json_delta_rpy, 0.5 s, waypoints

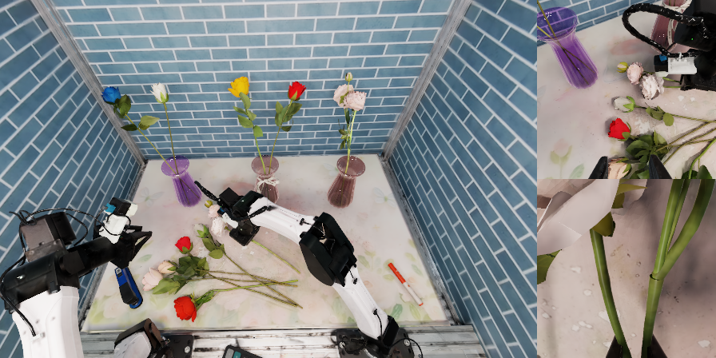R 324 63 48, 10 13 -99, 80 -59 0, 14. L 228 302 287, 69 -38 -61, -49 -87 -2, 30. Camera -60 -25 846, 63 0 -78, -2 -100 -2

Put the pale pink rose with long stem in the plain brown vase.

{"right": {"position": {"x": 0.8, "y": 3.1, "z": 60.8}, "rotation": {"roll": 8.2, "pitch": -6.1, "yaw": -0.4}, "grip": 0.00}, "left": {"position": {"x": -6.9, "y": -6.1, "z": -2.1}, "rotation": {"roll": -1.0, "pitch": 1.0, "yaw": -1.0}}}
